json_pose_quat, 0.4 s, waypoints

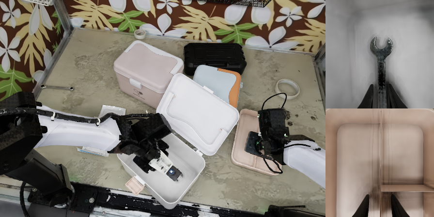R 254 -278 19, 41 -8 -91, -17 -98 1, 37. L 146 28 23, 4 -41 -91, -82 51 -27, 24. Camera -104 -12 755, 52 8 -85, 16 -99 0
{"right": {"position": [0.254, -0.278, 0.019], "rotation": [0.024, 0.973, -0.085, 0.213], "gripper": 0.037}, "left": {"position": [0.146, 0.028, 0.023], "rotation": [0.080, 0.454, -0.865, 0.197], "gripper": 0.024}}

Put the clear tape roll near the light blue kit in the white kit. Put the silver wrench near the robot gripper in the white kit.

{"right": {"position": [0.260, -0.285, 0.072], "rotation": [0.031, 0.972, -0.110, 0.206], "gripper": 0.038}, "left": {"position": [0.146, 0.029, 0.122]}}
